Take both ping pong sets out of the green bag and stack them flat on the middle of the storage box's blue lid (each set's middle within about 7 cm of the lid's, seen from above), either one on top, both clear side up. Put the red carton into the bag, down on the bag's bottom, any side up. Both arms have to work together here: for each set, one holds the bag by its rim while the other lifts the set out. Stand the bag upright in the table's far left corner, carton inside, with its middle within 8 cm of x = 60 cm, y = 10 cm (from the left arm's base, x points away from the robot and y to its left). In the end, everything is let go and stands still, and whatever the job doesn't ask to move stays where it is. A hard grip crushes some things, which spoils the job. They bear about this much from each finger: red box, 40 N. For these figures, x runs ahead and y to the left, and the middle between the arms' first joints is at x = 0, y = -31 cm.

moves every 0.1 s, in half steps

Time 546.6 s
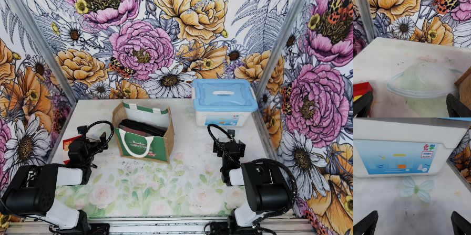C550 R563702383521534592598490481095 L397694386492525596599494510095

L490500503494496499495
L480502504489492495495
L455500512475482491500
L432488521464472486500
L408484524449462482500
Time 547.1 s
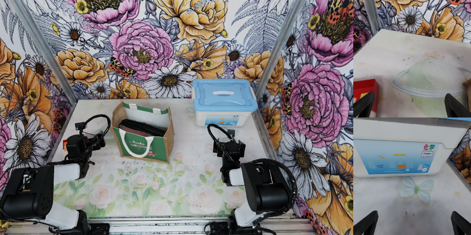C550 R563702383521534592598490481095 L391694389486537592598493518091

L399502517435456478500
L400526503420454476500
L402546490410452473500
L406564478403450470500
L411564465401450470500
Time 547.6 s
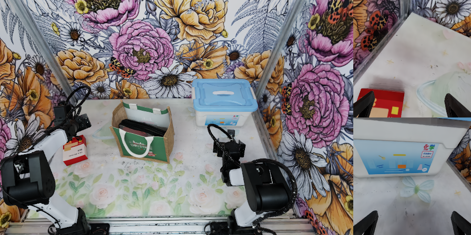C550 R563702383521534592598490481095 L370690400471570565588493547091

L422558453410450471500
L431552446416454474500
L454546437431462481500
L470540437446470485500
L488530439460480489500
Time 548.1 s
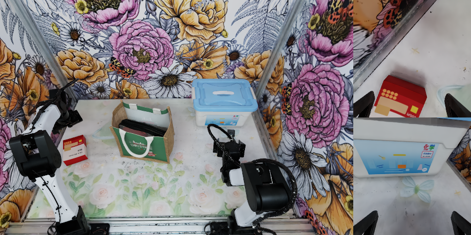C550 R563702383521534592598490481095 L359696398471592527575504566091

L494516454475488493500
L494508469484492498500
L493504479490494499500
L490502485492494501500
L491502489494494503500
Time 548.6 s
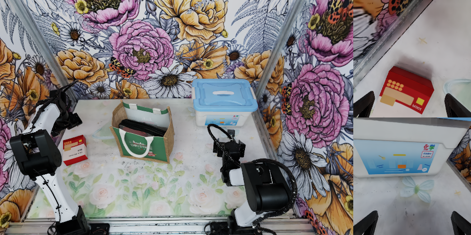C550 R563702383521534592598490481095 L359697394472594520573507568091

L491502493494494503500
L493504495
L496504497
hold
hold
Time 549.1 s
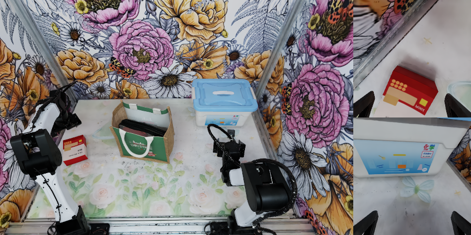C550 R563702383521534592598490481095 L358697393471594517572510569091

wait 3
L496506502
L492514503502498500500
L480534504502496498500
L472554506502494498500
L470574506502492498500
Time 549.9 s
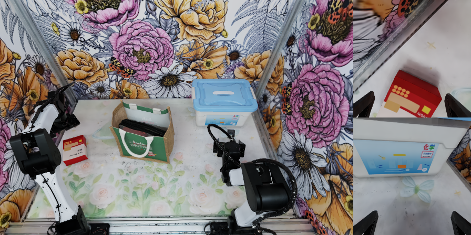C550 R563702383521534592598490481095 L354701393470594517569509571091

L476586505501490496500
L485584508504490498500
L491578511506490497500
L502560504506492499500
L511546495506494499500
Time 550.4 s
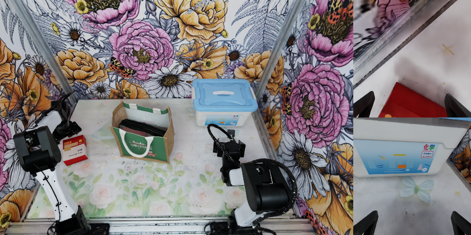C550 R563702383521534592598490481095 L352715392471595513565509575091

L526526481506496499500
L539510471506498501500
L553492455506498499500
L566478447506500499500
L579478438503500496500
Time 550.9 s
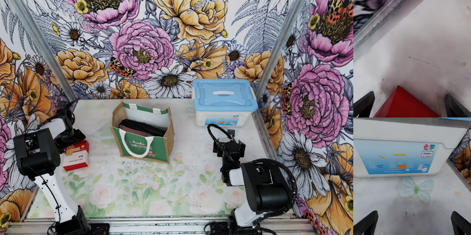C550 R563702383521534592598490481095 L359720383472595511563510577091

L583478437505498493500
L584480435505498489500
L586482433504496487500
L590484432502496484500
L596488429501496480500
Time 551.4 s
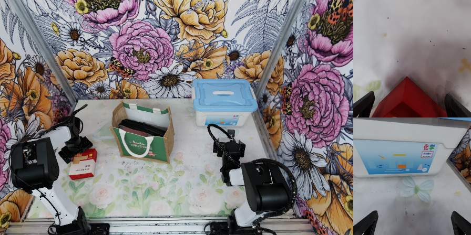C550 R562702383521534592598490481095 L374718370476597510562507578091

L599490425499496478500
L601494421497496476500
L601494419495496478500
L601496419496496480500
L595498421496496484500
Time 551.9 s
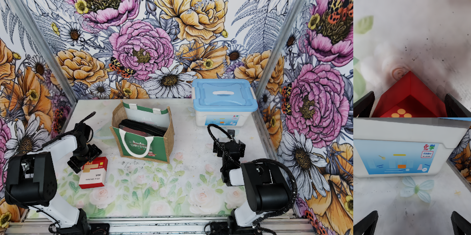C550 R562702383521534592598490481095 L391717357485598509562502579091

L587498424497494488500
L569498439497494490500
L554498449497494492500
L528486466497494494500
L513472476497496494500
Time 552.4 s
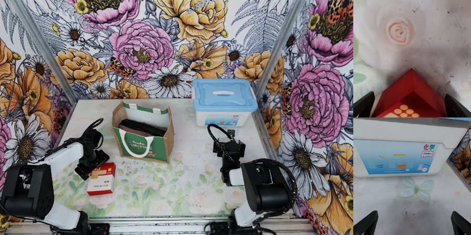C550 R562702383521534592598490481095 L401716350487599509560501580091

L500444486497498494500
L497416494
L496412499
L499426490
L503460477494504497500
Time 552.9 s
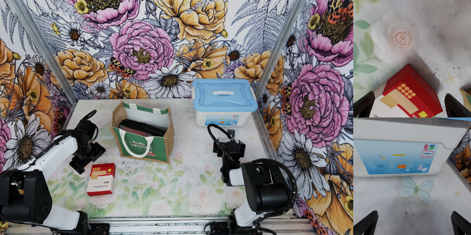C550 R562702383521534592598490481095 L400704352488599510558499581091

L507480475494506497500
L505490479496506497500
L506490487498506496500
L507490489499506496500
L507490491501504496500
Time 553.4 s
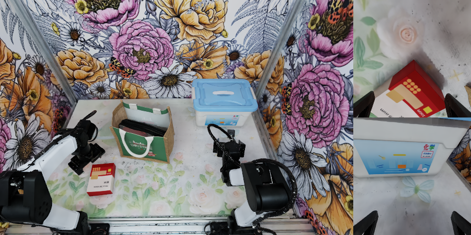C550 R562702383521534592598490481095 L400703350488599507559502581091

L505490495
L503492496
L502498498
hold
hold
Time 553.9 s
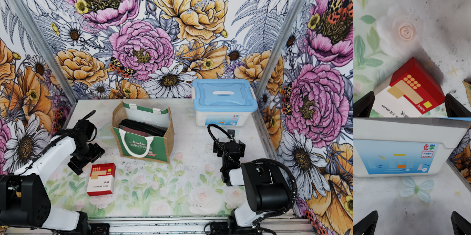C550 R562702383521534592598490481095 L400701349490599508560500580091

hold
R490488501500494500460 L502492502502502502460
R480478503498488500460 L504480503506506503460
R450444504496474501460 L511452509515514506473
R424410508494462501480 L516424514523520507494
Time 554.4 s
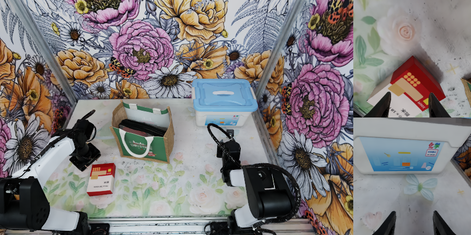C550 R559700382516537592599490487042 L401698349490599512562497578048

R397380511492448499489 L523396519532528510500
R382380507484440498500 L525384521534532514500
R374398494471436496500 L525384521532534516500
R371414484463434493500 L525386523530534516500
R368420476459434491500 L526390527531534518500
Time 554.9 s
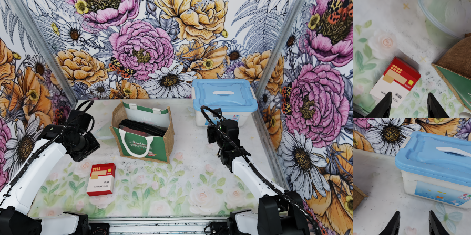C550 R536672387482540590597491524037 L407675353490593536577484562047

R369418470461434491500 L528392533531534518500
R365428469459434491500 L532396542531536520500
R363440469458434489500 L533398552531536522500
R355454470460434489500 L537408568530534526500
R351458470462434489500 L541422584528534529500
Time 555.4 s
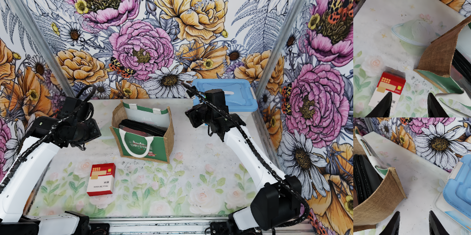C550 R508652387451555567578495562037 L415654361492583556591482538047

R347472469468434488500 L545442601526530531500
R345480469472434489500 L547452613528528533500
R357498468478438489500 L545462617528524531500
R367506468483442492500 L543466618530520528500
R405512468487456494500 L534472596527514523500
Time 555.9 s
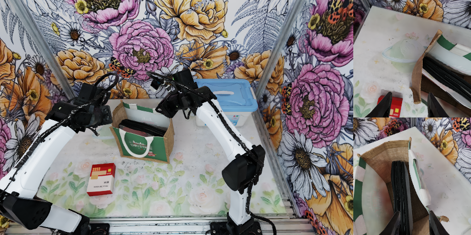C550 R477647387433564538549500587037 L423650378489575565598496521047

R433510468491468495500 L528476577524508517500
R470504472494480497500 L519478552519504510500
R487494479498488498500 L513476539517502506500
R496492486498492500500 L510480531514500502500
R497492490500494502500 L512482529512500502500
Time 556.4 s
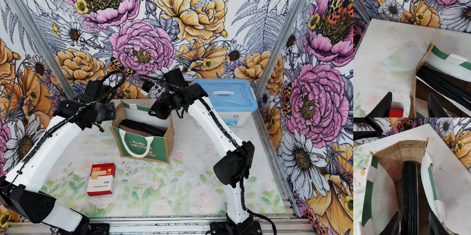C550 R471649384432567530541501591037 L424648383487571569599501517047

R495494493 L511486527512500500500
R495494495 L511486525510500501500
R497494494 L511490521508500499500
R498494496 L508492515506500499500
R498496498 L503496508
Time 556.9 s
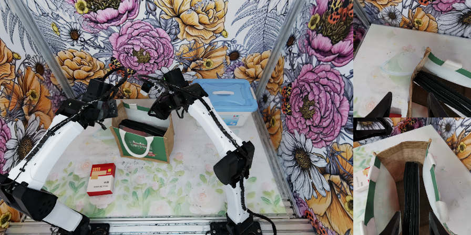C550 R471648384431566528539502592037 L426647386487568572599500517047

hold
hold
hold
L499502496
L499502496
L499502496
L499502496
L499502496
L499502496
L500502498
L500502498
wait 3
L500512498
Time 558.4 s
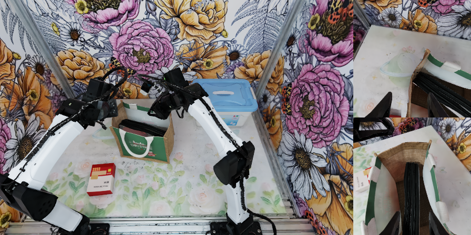C550 R471648384430566528539502592036 L426647386487568572599500517047

L500520500
L499546504
L499564506
L499570510502500498500
L500562516505500495500
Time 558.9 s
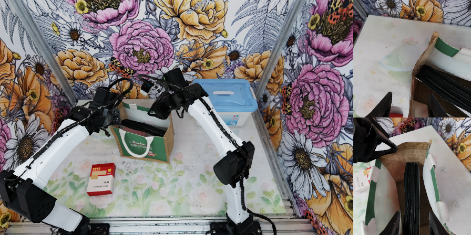C550 R471648384430566528539502592036 L426661386485572568598504517047

L502536518511500495500
L502522518511502493500
L502500514511500493500
L500486512513500492500
L499484508511500495500
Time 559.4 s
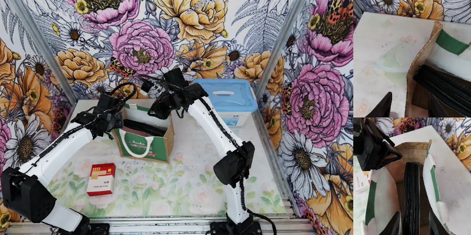C550 R471648384430566528539502592036 L426666387486571569599503516047

L497488504507500495500
L496490502505500495500
L496492502506500497500
L496492501
L496496501
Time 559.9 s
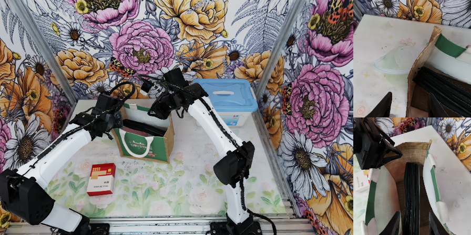C550 R471648384430566528539502592036 L426665388487569571599501517047

hold
hold
hold
hold
R496508501498500496500 L500502500498500500460
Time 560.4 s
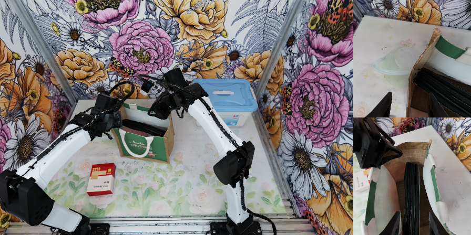C550 R471648384430566528539502592036 L426665388488569571599500517037

R492516501495500495500 L500502500498500500460
R482542502489502489500 L502502500498500500473
R480568499482502482500 L502502500498500500494
R471592496477504477500 L502500500498500500495
R469606492474506473500 L502500500500500500495
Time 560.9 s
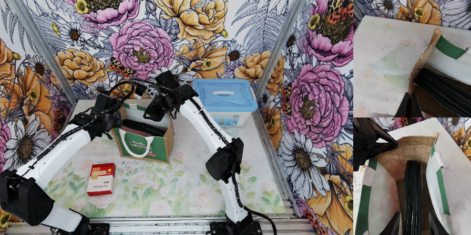C550 R464657385434572524538504593036 L426665388487569571599501517005

R474606487476508473500
R480596484479510474500
R492574487485510480500
R498558488490510485500
R505542491493510489500
